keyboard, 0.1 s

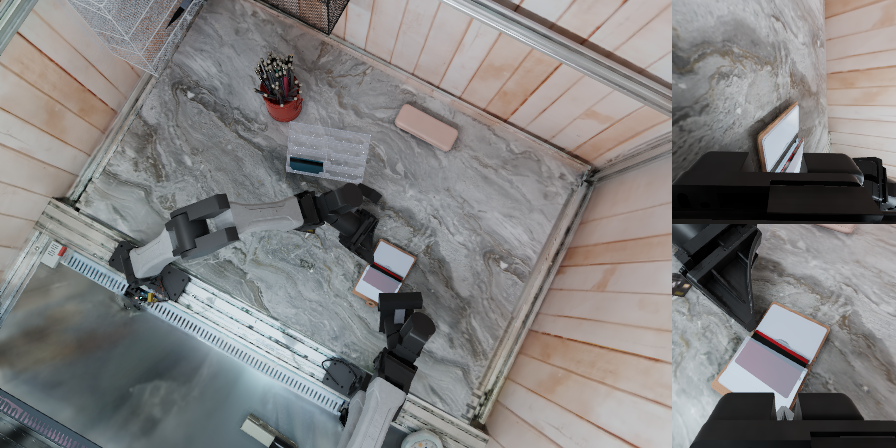R 137 1165 -50, -2 71 70, 100 1 3, 0. L 82 1155 63, 74 49 -46, 33 -86 -38, 14. Camera 1182, 0 99 13, 100 0 0

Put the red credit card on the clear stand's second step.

L> d2 s1
